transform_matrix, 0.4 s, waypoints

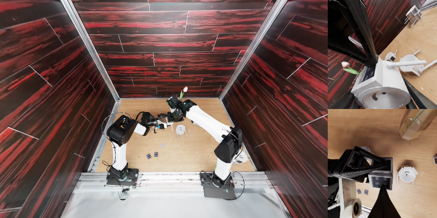R 333 -5 186, 27 24 -93, 21 -96 -19, 0. L 360 9 138, 22 -98 -3, -60 -11 -79, 72. Camera -58 26 795, 63 4 -78, 5 -100 -1
right matrix: 0.942 0.206 0.266 0.333 0.141 -0.959 0.245 -0.005 0.305 -0.193 -0.932 0.186; gripper: 0.000
left matrix: -0.771 -0.599 0.216 0.360 -0.188 -0.109 -0.976 0.009 0.608 -0.793 -0.028 0.138; gripper: 0.072

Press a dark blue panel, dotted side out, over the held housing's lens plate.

right matrix: 0.936 0.210 0.284 0.336 0.135 -0.956 0.262 -0.003 0.326 -0.206 -0.922 0.192
left matrix: -0.792 -0.571 0.218 0.361 -0.179 -0.124 -0.976 0.008 0.584 -0.811 -0.004 0.148; gripper: 0.031
